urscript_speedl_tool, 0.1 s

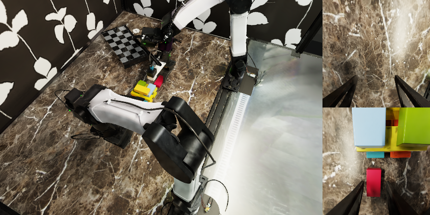R -5 717 640, -14 94 -30, -89 1 46, 47. L -146 642 312, 8 99 15, 90 -1 -44, 80. Camera 740, 0 83 56, 100 0 0

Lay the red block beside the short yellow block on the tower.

speedl(in_tool([0.000, 0.000, 0.000, 0.00, 0.00, 0.00]), a=5) # right
rq_move(124) # right
speedl(in_tool([0.000, 0.000, 0.000, 0.00, 0.00, 0.00]), a=5) # left
rq_move(37) # left
